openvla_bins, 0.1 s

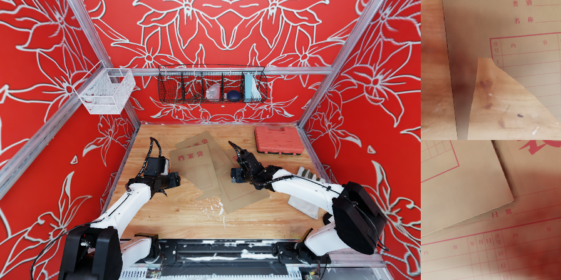R 146 170 783, -21 15 97, 98 -4 21, 76. L -192 202 774, 16 19 97, 96 -26 -10, 77. Camera 787, -1 -65 -76

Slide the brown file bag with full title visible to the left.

117 129 127 123 124 128 199 130 130 126 122 130 127 200
